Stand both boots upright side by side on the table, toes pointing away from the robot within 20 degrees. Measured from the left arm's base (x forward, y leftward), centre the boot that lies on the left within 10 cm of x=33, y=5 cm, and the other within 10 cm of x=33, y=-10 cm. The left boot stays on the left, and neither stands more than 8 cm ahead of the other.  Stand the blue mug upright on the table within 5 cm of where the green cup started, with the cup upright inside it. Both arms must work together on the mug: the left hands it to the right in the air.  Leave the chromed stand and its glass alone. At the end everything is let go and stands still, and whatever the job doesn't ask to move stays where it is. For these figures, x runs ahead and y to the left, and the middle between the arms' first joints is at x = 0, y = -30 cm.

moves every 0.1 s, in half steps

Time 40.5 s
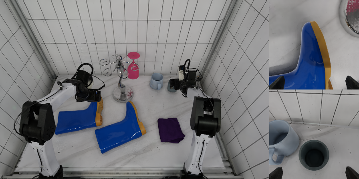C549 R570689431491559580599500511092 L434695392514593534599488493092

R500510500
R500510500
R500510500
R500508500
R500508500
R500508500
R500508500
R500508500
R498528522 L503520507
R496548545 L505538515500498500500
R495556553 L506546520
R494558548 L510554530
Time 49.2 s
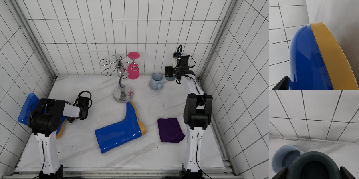C549 R561677446491559580599500510075 L380709380409532528529595485077

R500504500 L502504501
R500504500 L502504501
R500504500 L502504501
R500504500 L502504501
R500504500 L502504501
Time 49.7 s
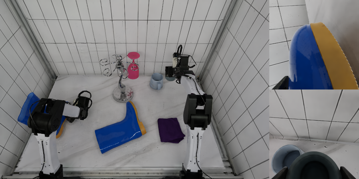C549 R561677446491559580599500510075 L380709380409533527529594484077

R500504500
R500504500 L501502498
R500504500 L501502498498502499514
L501502498500502500508
L501502498501502498507
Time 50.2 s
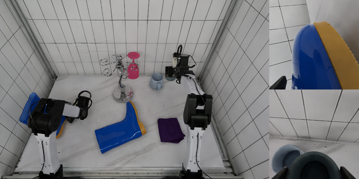C549 R561677446491559580599500510075 L380709380409531527527595482085

L503508499
L503508499503502495500
L503506499
L503506499
R472504511 L511502505502502497506
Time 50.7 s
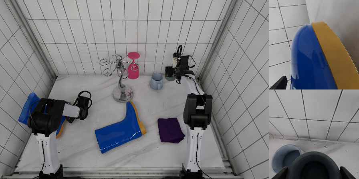C549 R561677446491559580599500510075 L380709380409531527527595482084

R447504521 L521498508502502497506
R422500531 L527500514502502485507
R411488537 L535504519502502473500
R417478535 L537506523504502463500
R428476536503506502490 L546508528508502453500
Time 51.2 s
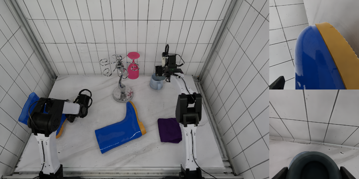C549 R544680452489560579599499514075 L380708380410537524533592480091

R463480522501508503490 L552508530511504452500
R490488508499508502490 L560506532513504452500
R509492496497508501490 L567502532516504456500
R517488499500508500490 L574498532516504458500
R515498502502506501490 L591480521517506466500
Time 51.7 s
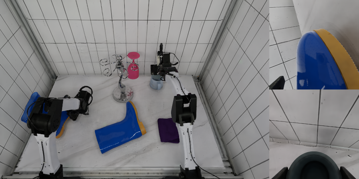C549 R538680454490560579599499514075 L385709381417551522547586480092

R513510501 L602460509517506473500
R512512503 L591456505515504479500
R511522502 L585438499518500486500
R510514504506504501490 L572422498520496491500
R508510505506502501490 L560414502524494496500
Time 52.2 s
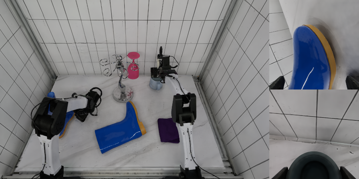C549 R539688453490563577599500513075 L400708378423560522555580474092

R507512507508502503490 L543422510525496497500
R506508509511502502490 L524436515525494497500
R506516509511502502490 L512446519524496499500
R507506507508502503490 L513450525524496499500
R506496509511502502490 L513450529527498498500
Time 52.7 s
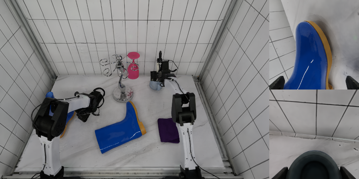C549 R539694453490563577599500513075 L403705376423560521555579475092

R505494510511502502490 L514448530527498498500
R506502509508502503490 L509454527524498499500
R507504507506502501490 L508464521519500500500
R507504507506502501490 L504482512511500502500
R506512506 L501494506505500503500
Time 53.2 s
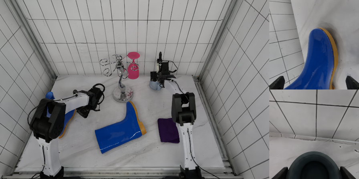C549 R539695453490561579599500513075 L404699379424559527557580484092

R507516504
R507512504
R507510504
R507506504 L502504501
R507504504 L502504501
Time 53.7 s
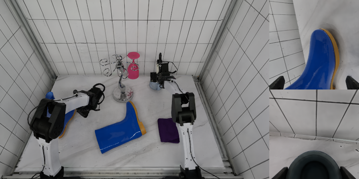C549 R539696453490561579599500513075 L404699380424558527557581485092

R507504504 L500504500
R507504504 L500504500
R507502504 L498506499
R505502503 L500506500
R505502503 L500506500
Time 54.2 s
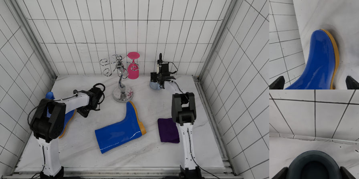C549 R540697454490560580599500512075 L404699380424558528557581485092

L498504499
L498504499
L500504500
L498504499
L498504499
R500498500500500500514 L515480495504504498500
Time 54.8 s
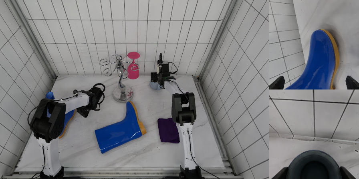C549 R540697454491560580599500512075 L404699380424558528557581485092

R500498500500500500513 L531454491513506494500
R498498499500500500510 L545430488520506491500
R499502497 L539428487520504491500
R499504494 L530416481522502488500
R499504494 L525412478525502487500
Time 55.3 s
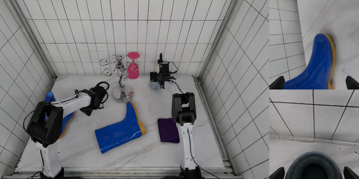C549 R540696454491558581599500512086 L411690379427558536559580490092

R499506494 L530404474526502485500
R499504494 L526420476522502488500
R499476478 L523404467527502484500
R501446465 L518388455532502480500
R492438441491500499500 L508378446535500477500
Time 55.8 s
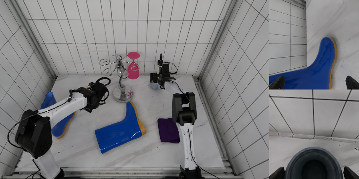C549 R540697452491561579599500511086 L417673375434557549566575502092

R481430427490500496500 L496382446536498475500
R474432420490502496500 L483402447531496477500
R476448440494500499500 L484442462518498486500
R470466434489500498500 L478452460517498484500
R474478425487502499500 L469452455520498482500
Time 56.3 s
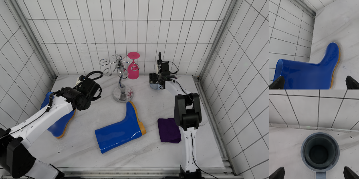C549 R538690440493567574599499510086 L415656368440554558574565516092

R474484409482502496500 L460444447523496479500
R468474403483502497500 L452440444526496474500
R467468405486502496500 L447446448527494472500
R472472405486504496500 L446460450524496473500
R472478405486504496500 L449470454524498473500
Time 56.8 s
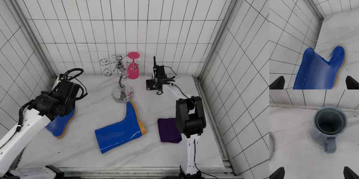C549 R532689422495575566600498510086 L404644358443551564581550531092

R472484405486504496500 L449472457524498473500
R470486404486504496500 L450474459524500473500
R466484406486502496505 L453474462526500474500
R465482408488502497505 L457478464527500475500
R465484408489502495500 L460478466527502475500
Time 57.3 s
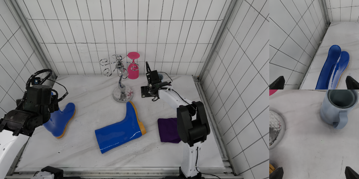C549 R524689405497581559599496510090 L391638348445549568583532545092

R466486406489502495500 L464478466528502477500
R466488406489502495500 L469476467530502478500
R465490408492502495500 L473476467532502480500
R464494410490502494500 L475476468532502482500
R462496410490500494500 L477474469534502483500
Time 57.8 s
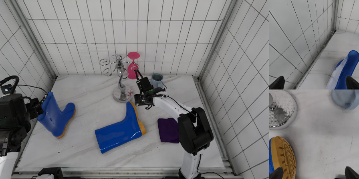C549 R515689389498585553599495512090 L380633337443543570580512558092

R461496415490500494500 L480472471535502486500
R456508426487500490500 L496478488527508491500
R449514438484502488500 L512488507518514494500
R449518450484502488500 L520492517511518497500
R464516471487502490500 L518494516510516499500
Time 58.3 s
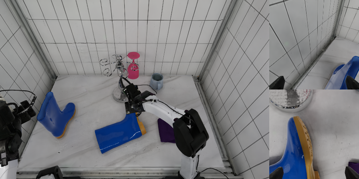C549 R502691377500589546598492516090 L377631333443539572579502561092

R476522485487504490500 L513494513509512501500
R483522497487504490500 L511492512508510503500
R479522503489502491500 L507492507506508501500
R483520501489502491500 L505490503506504501500
R484516495489500491500 L502494501
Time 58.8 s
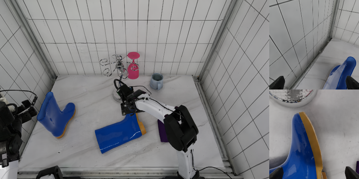C549 R498696378504591540598489515090 L378630334446536576582500558092

R484512495491500492500
R487510494493500493500
R488512493493500493500
R488512493492498495500
R487512494492498495500
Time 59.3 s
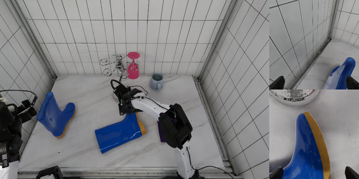C549 R495698378506592538598488514090 L379630334446535576582500558092

R493508493493498496500
R495504490495498497500
R497502489495498497500
R497502489
R497502489
R497500489
